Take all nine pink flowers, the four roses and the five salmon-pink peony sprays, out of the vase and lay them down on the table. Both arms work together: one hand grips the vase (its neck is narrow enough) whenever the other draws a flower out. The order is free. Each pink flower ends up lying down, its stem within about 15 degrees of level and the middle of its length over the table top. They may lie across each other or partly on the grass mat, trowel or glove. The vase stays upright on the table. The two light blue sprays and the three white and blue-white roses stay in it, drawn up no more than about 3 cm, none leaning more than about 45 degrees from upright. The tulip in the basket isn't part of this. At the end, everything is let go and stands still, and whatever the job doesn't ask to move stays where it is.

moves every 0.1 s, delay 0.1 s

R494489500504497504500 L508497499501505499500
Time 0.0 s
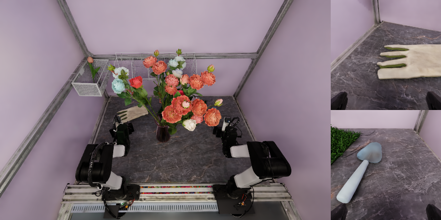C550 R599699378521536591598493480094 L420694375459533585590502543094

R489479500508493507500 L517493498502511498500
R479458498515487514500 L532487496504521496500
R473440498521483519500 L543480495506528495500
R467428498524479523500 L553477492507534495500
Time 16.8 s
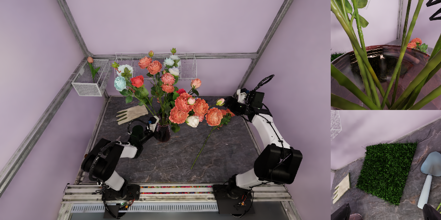C550 R588656391459549577577564500086 L496675367574503567567499426066

R439411468539470504505
R440411465539470504500
R441412461538471504500
R447420461535473504500
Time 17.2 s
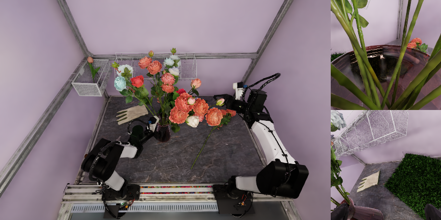C550 R570635384436522574568561541090 L496675367574503567567499426066

R452426462532476504500
R466441468526481503500
R476453474520486502500
R488464480515492502500
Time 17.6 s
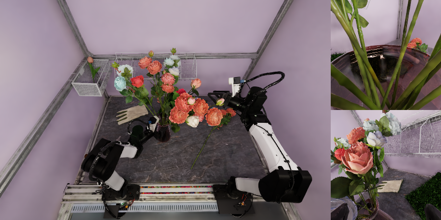C550 R556619377421503561554550567090 L496675367574503567567499426066

R493470484512495501500
R496473485510497501500
R497476486509497501500
R497476486508497501500
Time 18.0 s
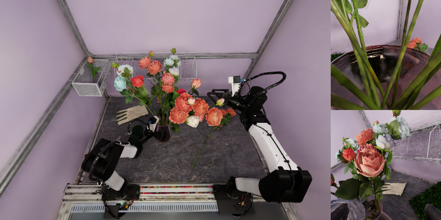C550 R555617376419500559552547572090 L496675367574503567567499426066

R497477487508497501500
R497480488507498501500
R498485492505499500500
R499491496
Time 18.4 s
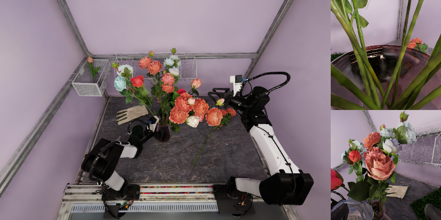C550 R554612373418496557550543575090 L496675367574503567567499426066

R500497500
R500501502
R501503502
R500503502
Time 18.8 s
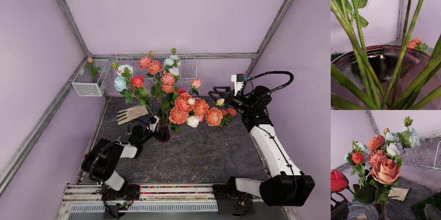C550 R554610372417495556550541576090 L496675367574503567567499426066

R500503502
R500503502
R500503501
R500503502
R500502501
R500502501
R500502501
